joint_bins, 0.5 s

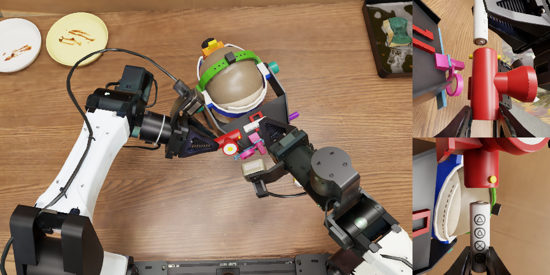R joints 34 47 32 -2 3 -100, 280 -74 251, 83 49 -27, 13 31 94, 13. L joints -11 93 71 -64 70 42, 255 34 229, -18 -93 -33, -76 -8 65, 22. Camera 36 34 888, 33 1 -94, -3 -100 -3

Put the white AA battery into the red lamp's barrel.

137 127 129 124 138 129 0 128 128 128 128 128 128 0
